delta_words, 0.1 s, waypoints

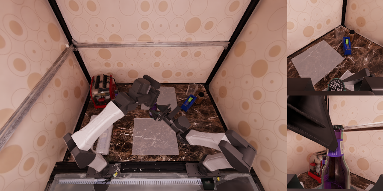R 61 643 431, -69 -24 68, 70 0 71, 47. L 55 552 423, 60 51 61, 71 0 -70, 27. Camera 876, 0 77 64, 100 0 0

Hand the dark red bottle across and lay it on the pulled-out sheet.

R left 2 near 2 ccw 1 tipright 1 close 22 L right 1 tipaway 0 close 27
